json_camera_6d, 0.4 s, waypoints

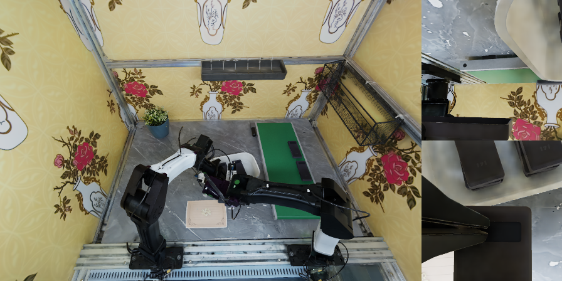R 83 217 784, 6 18 98, 100 2 -6, 47. L 68 172 808, 75 56 35, 26 -74 62, 3. Camera 871, -2 -64 -77
{"right": {"position": [0.083, 0.217, 0.784], "rotation": [0.031, -0.983, 0.183, 0.998, 0.019, -0.064], "gripper": 0.047}, "left": {"position": [0.068, 0.172, 0.808], "rotation": [-0.604, 0.375, 0.703, 0.260, -0.741, 0.619], "gripper": 0.003}}

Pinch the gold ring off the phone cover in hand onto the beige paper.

{"right": {"position": [0.085, 0.216, 0.784], "rotation": [0.031, -0.983, 0.180, 0.998, 0.021, -0.060], "gripper": 0.003}, "left": {"position": [0.061, 0.163, 0.798], "rotation": [-0.613, 0.372, 0.697, 0.259, -0.739, 0.622], "gripper": 0.000}}
